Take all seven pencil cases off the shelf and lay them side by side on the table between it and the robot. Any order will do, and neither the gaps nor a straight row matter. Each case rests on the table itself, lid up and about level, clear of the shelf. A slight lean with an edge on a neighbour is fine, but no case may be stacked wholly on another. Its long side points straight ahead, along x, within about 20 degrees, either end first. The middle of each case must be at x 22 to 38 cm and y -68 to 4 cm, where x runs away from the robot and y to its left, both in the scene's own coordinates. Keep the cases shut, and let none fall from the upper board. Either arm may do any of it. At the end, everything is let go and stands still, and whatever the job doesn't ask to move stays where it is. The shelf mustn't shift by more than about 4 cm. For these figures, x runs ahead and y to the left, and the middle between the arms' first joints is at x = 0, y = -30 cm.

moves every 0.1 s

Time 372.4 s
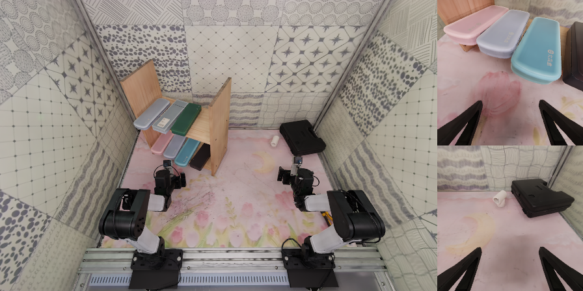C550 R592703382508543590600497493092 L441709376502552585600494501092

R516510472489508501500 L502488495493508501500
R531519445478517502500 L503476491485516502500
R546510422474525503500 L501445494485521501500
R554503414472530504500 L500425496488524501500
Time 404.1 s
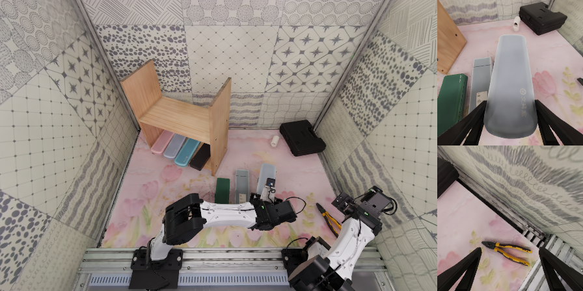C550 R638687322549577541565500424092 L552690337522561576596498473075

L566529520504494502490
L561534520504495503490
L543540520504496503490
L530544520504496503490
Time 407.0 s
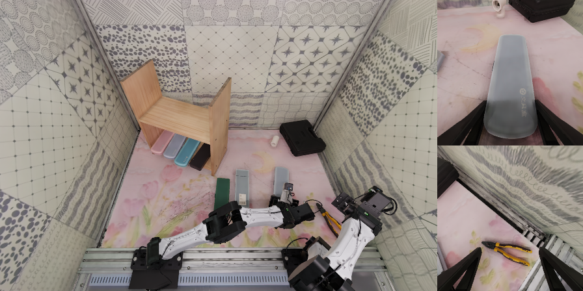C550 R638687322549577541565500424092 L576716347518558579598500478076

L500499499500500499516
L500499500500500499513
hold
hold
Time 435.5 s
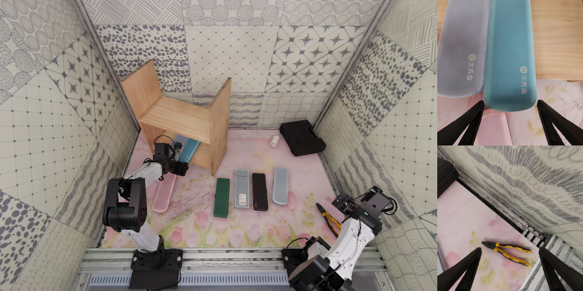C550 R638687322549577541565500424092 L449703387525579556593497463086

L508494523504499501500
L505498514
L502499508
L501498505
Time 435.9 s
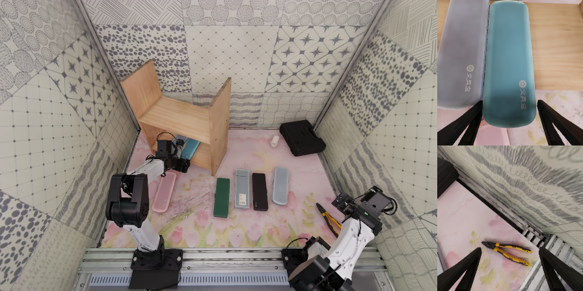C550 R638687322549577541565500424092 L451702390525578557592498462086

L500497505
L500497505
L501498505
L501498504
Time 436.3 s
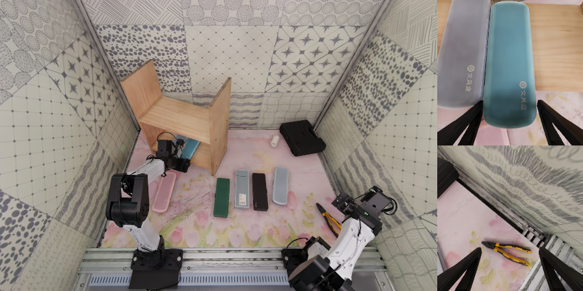C550 R638687322549577541565500424092 L451702391524578558593498463086

L500498504
L499499503
hold
hold
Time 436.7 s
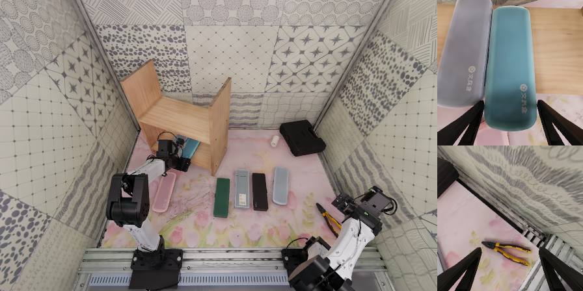C550 R638687322549577541565500424092 L451702392523577559593499464086

hold
hold
hold
L500500499500501500472
L500500499500501500472
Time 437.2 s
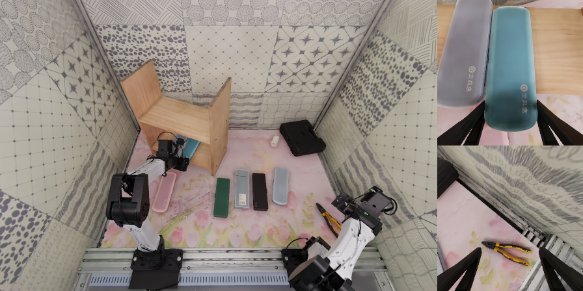C550 R638687322549577541565500424092 L451702392523577559593499464074

L501500499500501500485
L501500499500501500484
L501500499500501500484
L500492487498501500490
L499484475496501500490
L495477453496499500490
L491472435497498500490
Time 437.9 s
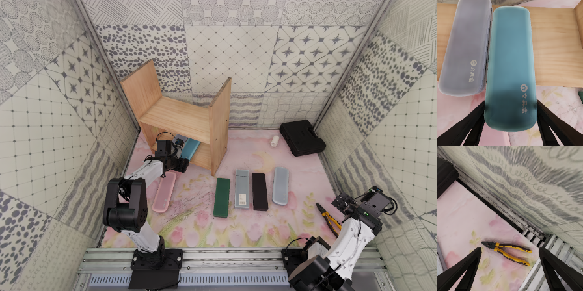C550 R638687322549577541565500424092 L450697385523578558593499464074

L490483416498490500490
L488496409498483500490
L490514406496476500490
L493522408496471499490
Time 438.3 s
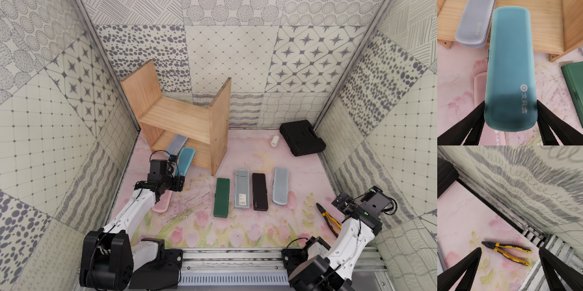C550 R638687322549577541565500424092 L449694357516577561597499476074

L496527421499471498490
L496529432501472498490
L501537456501482499490
L507543476500491500490
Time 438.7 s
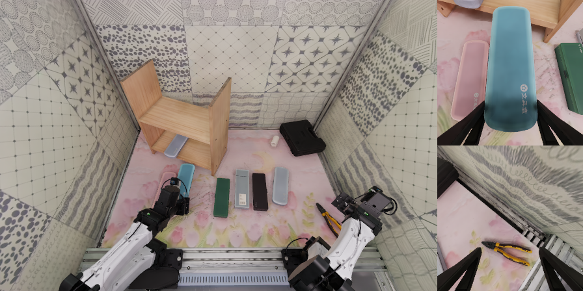C550 R638687322549577541565500424092 L455703336511576564599497487074

L502541497501494501490
L500532512503496499490
L497519516506496498490
L497513514506496498490
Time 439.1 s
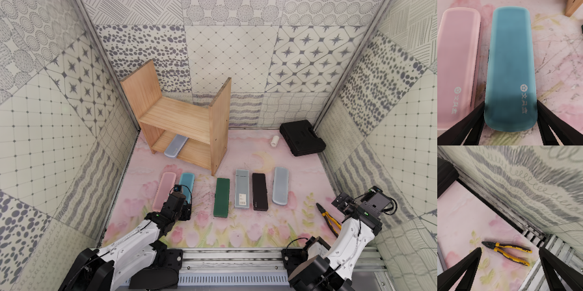C550 R638687322549577541565500424092 L454716335506580560600499491074

L499506508506499499490
L499504504503499500490
L497503501
L496503499
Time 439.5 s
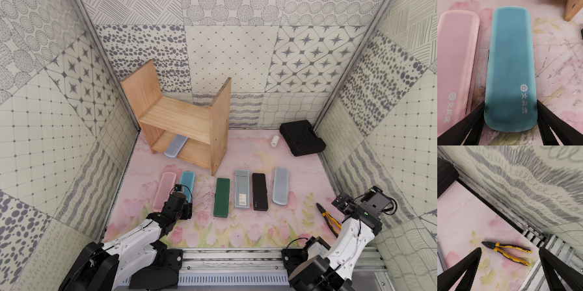C550 R638687322549577541565500424092 L455717337507578562600498491074

L496502499
L496502498
L496502498
L496502498
L496502499
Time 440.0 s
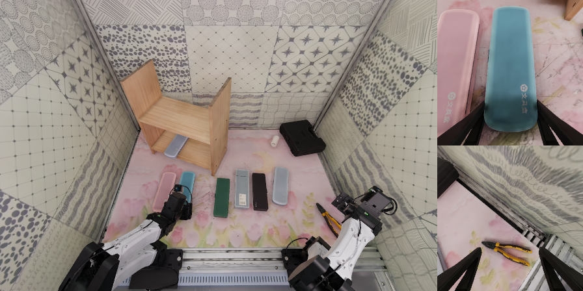C550 R638687322549577541565500424092 L455718337507578562600498491074

L497501499
L497501500
L497500500
L498500500
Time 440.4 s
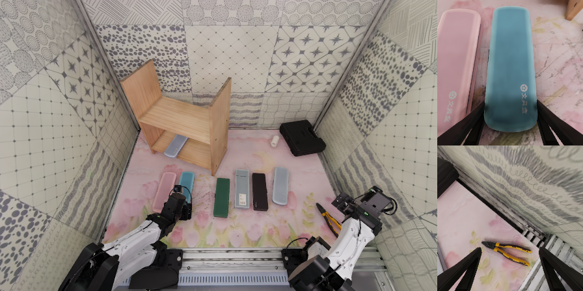C550 R638687322549577541565500424092 L454718337507578562600498492074

hold
hold
hold
hold
hold
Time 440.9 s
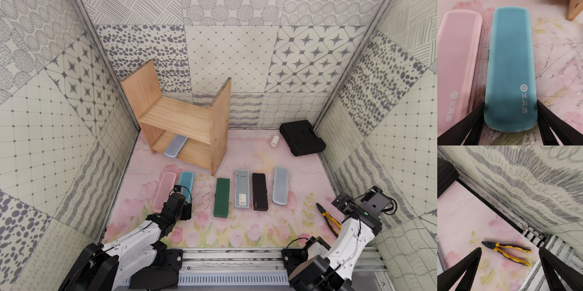C550 R638687322549577541565500424092 L454718337506578563600498492074

L500500500500501500516
L500500500500501500516
L500500500500500500513
hold
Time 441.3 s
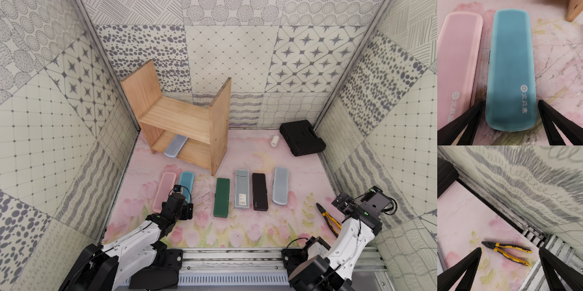C550 R638687322549577541565500424092 L454717337506577563600499492089

L501502499
L501502499
L500482494497503501500
L500463489495506502500
L501447508499513501500
L501445526501520500500
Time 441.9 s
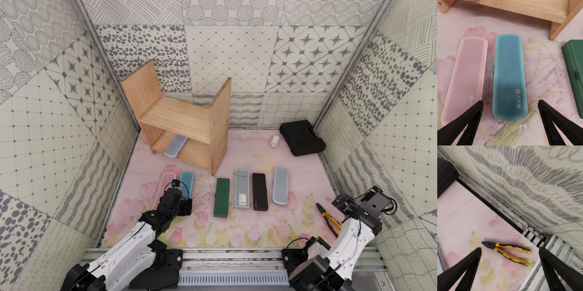C550 R638687322549577541565500424092 L453704341509574567599498488089

L486463552502522503500
L479475572504526503500
L477483582504525501500
L479481586507524499500
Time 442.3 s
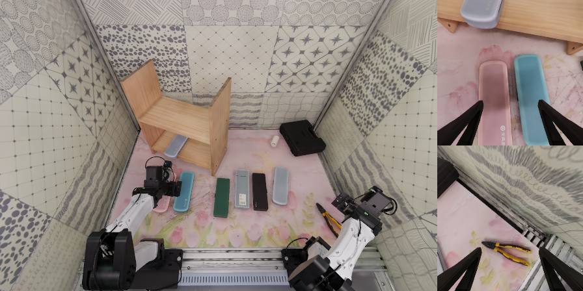C550 R638687322549577541565500424092 L440701361513579560598500479089

L482478582509522498500
L481480577508519497500
L484485560505514497500
L488489546502511497500
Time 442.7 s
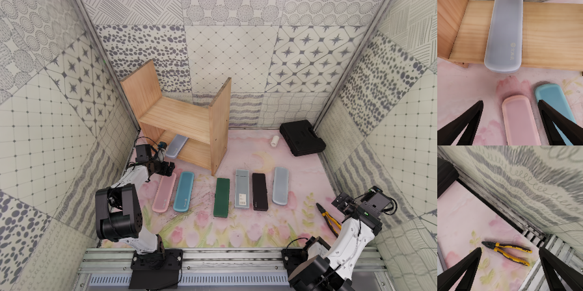C550 R638687322549577541565500424092 L431697385520576562595502467089

L497492526501507497500
L500494514500504497500
L503498503499503496500
L504498502499503496500
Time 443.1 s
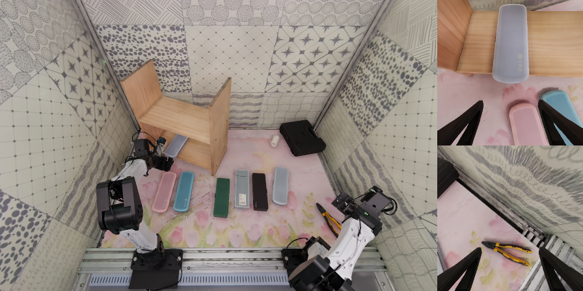C550 R638687322549577541565500424092 L429696390521575563594503466089

L504498502499503496500
L504498502499503497500
L504498502499503497500
L504498502499503497500
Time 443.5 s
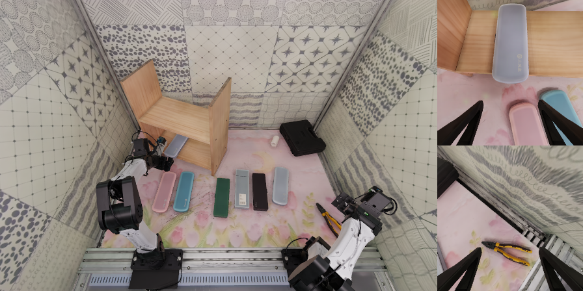C550 R638687322549577541565500424092 L429696390522575562594502465089

L504498502500502497500
L503500500
L502500499
hold
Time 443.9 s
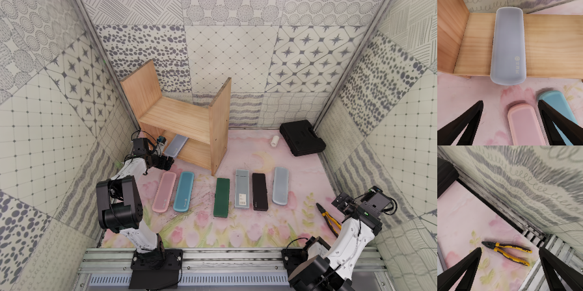C550 R638687322549577541565500424092 L430695390525575562593500463089

hold
hold
hold
L500508509
L501515518
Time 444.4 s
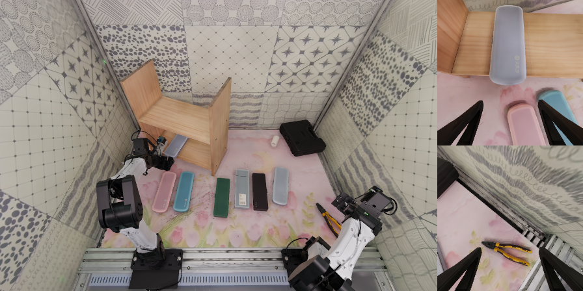C550 R638687322549577541565500424092 L430697391525575561593499463089

L503517523
L505512524
L507502525503500501500
L508495527504499501500
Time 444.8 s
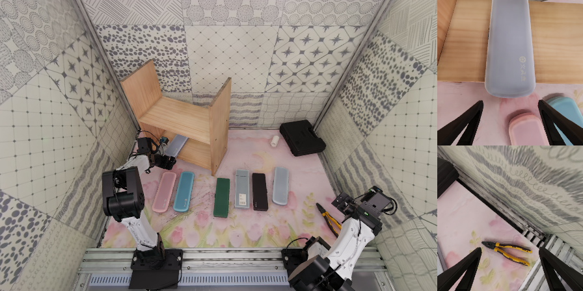C550 R638687322549577541565500424092 L431703396527576559592497462089

L508494528503499501500
L508496525502498501500
L507498521
L506500516
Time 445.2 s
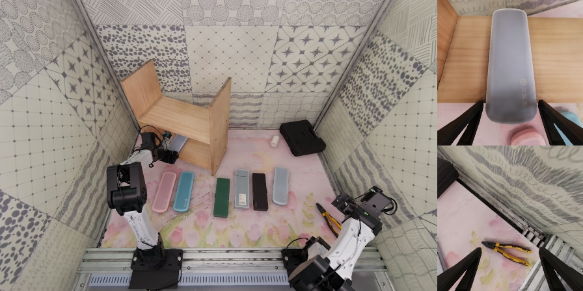C550 R638687322549577541565500424092 L434701404527575561592498461089

L503500510
L501501505
L500501502
hold
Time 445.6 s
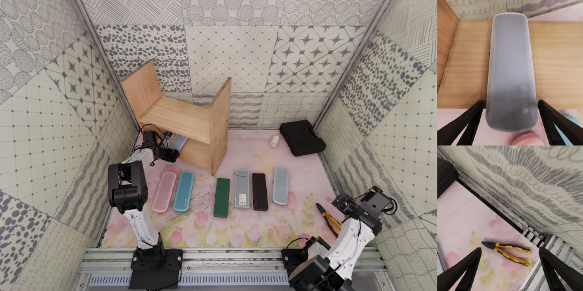C550 R638687322549577541565500424092 L435701406527575561592498461089

hold
hold
hold
hold
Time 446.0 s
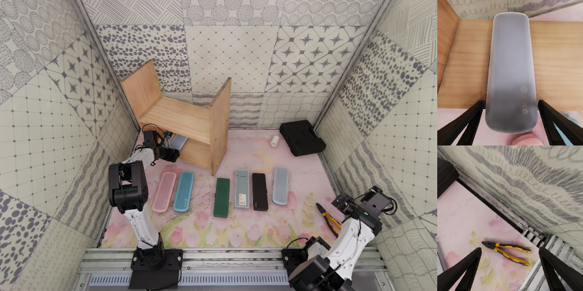C550 R638687322549577541565500424092 L435701406526575561593499462089

hold
hold
hold
hold
hold
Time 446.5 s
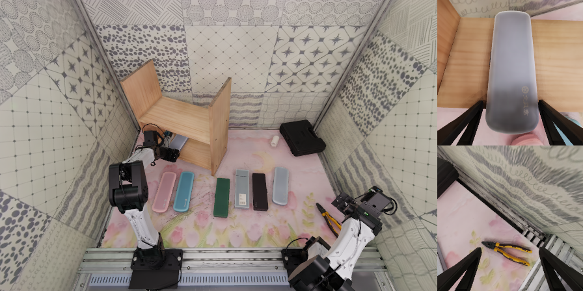C550 R638687322549577541565500424092 L434701406525575561593499463089

L500500500501501500469
L500500500501501500469
L500500500501501500483
L500500500501501500484
L500500500501501500484
L501500500501501500484
L498487483500502500490
L495473466498503499490
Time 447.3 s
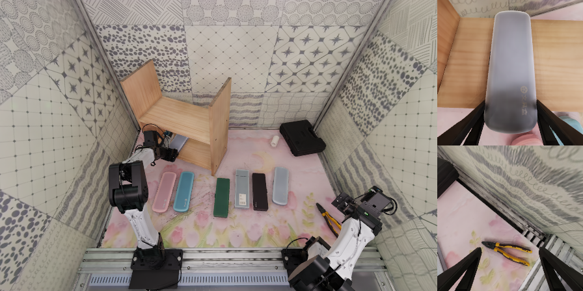C550 R638687322549577541565500424092 L435701405525576560593499463075

L492469443499501500490
L487465428501498500490
L502474419503491500490
L518485419503486499490
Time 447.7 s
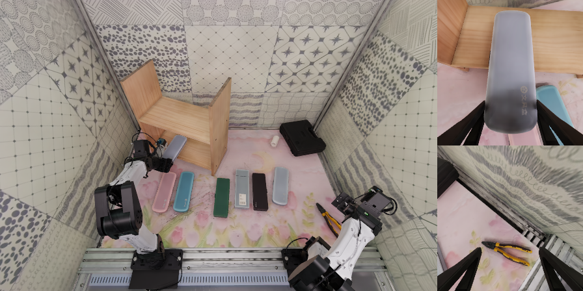C550 R638687322549577541565500424092 L433694382522577560594499467075

L533497420501482499490
L537501427501479499490
L533502432502475499490
L527504433502470499490
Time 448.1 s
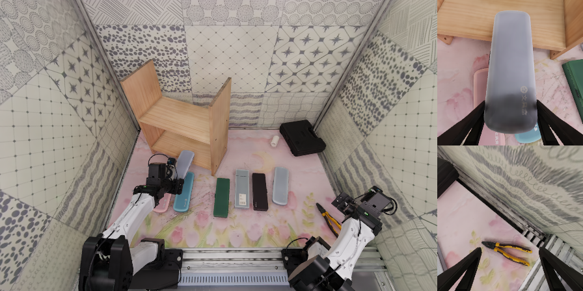C550 R638687322549577541565500424092 L450695355517576562597498476075

L525506435503468498490
L523506437505466497490
L529512443505471495490
L534517448505475494490
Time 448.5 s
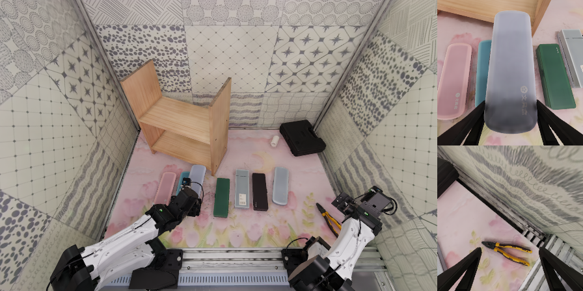C550 R638687322549577541565500424092 L470698333514575564599495484075

L529528465504484498490
L525535480504492502490
L510532503506493500490
L506525516507494495490
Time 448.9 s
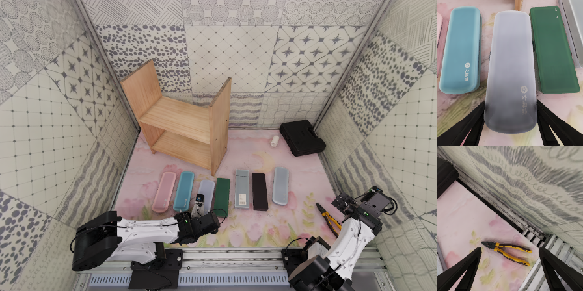C550 R638687322549577541565500424092 L479712323509579561599500486075

L499517519507493494490
L495514515506495497490
L497506509505497499490
L495502506504498501490
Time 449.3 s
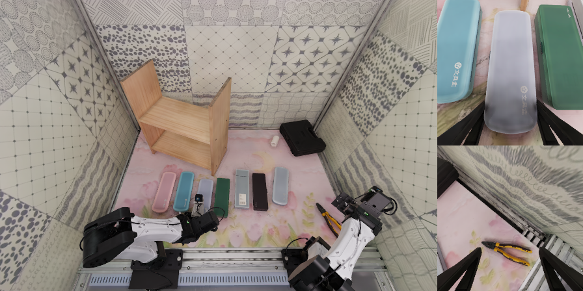C550 R638687322549577541565500424092 L479717326509577564599496490075

L493501504503498502490
L492500503503498503490
L491500503503498503490
L491500503502498503490
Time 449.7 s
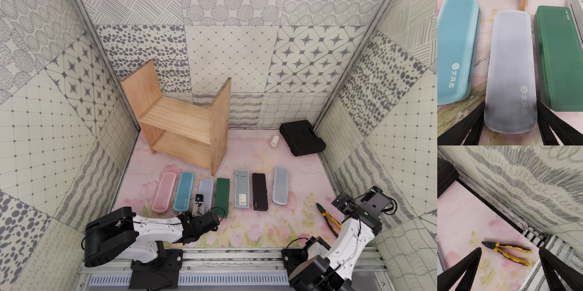C550 R638687322549577541565500424092 L480717327510576564599495490075

L491500502502498503490
L491500502502498503490
L492500502502499503490
L493499501
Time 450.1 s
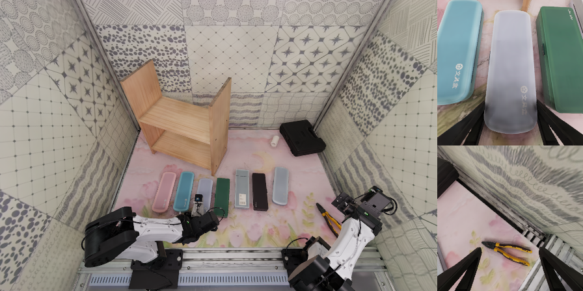C550 R638687322549577541565500424092 L478718327508576565600497491075

L495499501
L497499500
hold
hold
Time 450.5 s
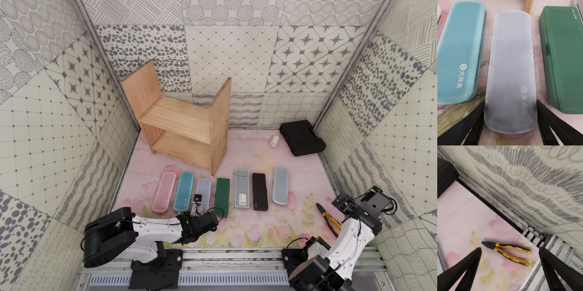C550 R638687322549577541565500424092 L477718327507575565600499492075

hold
hold
hold
L502499501500500499516
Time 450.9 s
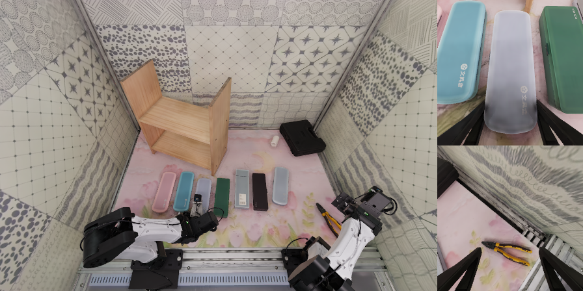C550 R638687322549577541565500424092 L477718327506575565600499491076

L501499501500500499516
L502499501500500499513
L502500500
hold
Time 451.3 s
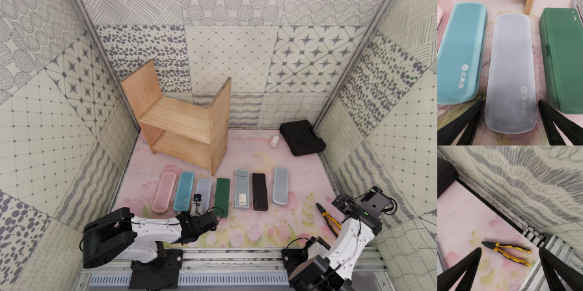C550 R638687322549577541565500424092 L477717327506575566600499492089

hold
L493480494499499503500
L484460488497498507500
L488446485499497503500
L492446483500497501500
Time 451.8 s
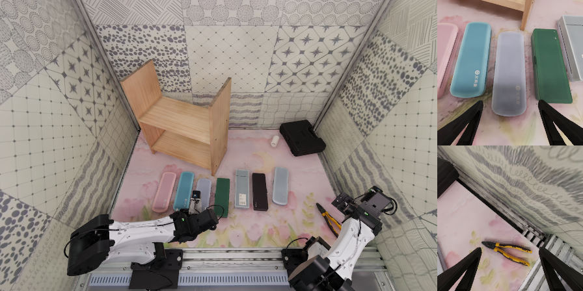C550 R638687322549577541565500424092 L478704326509574567600496492089

L492473484498498503500
L493492488497499504500
L494501494498499504500
L497500497
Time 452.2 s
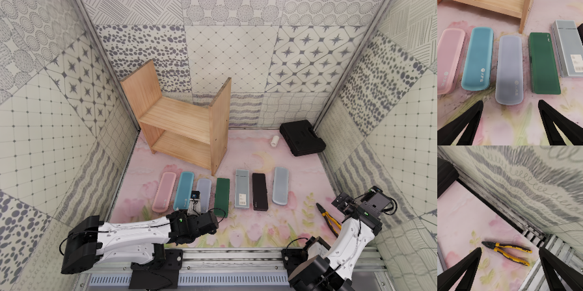C550 R638687322549577541565500424092 L477699323508575566600498491089

L498499498
L499499498
hold
hold
